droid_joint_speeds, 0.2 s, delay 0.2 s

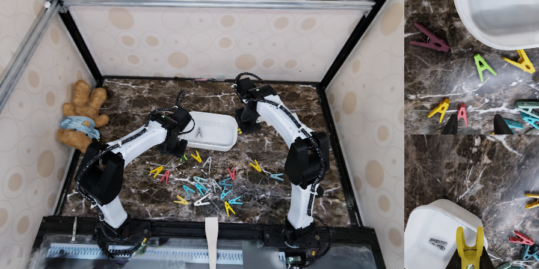R joints 24 116 103 -70 0 91, 381 -136 134, 11 5 -99, -91 -40 -12, 20. L joints -32 100 72 -57 -1 -19, 286 132 90, 9 -3 -100, -22 -98 1, 37. Camera -126 17 961, 50 1 -87, 3 -100 0

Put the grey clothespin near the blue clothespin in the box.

[0.21, 0.35, -0.05, 0.70, 0.03, -0.95, 1.00, 0.01, -0.17, -0.44, 0.08, -0.01, 0.13, 0.56]
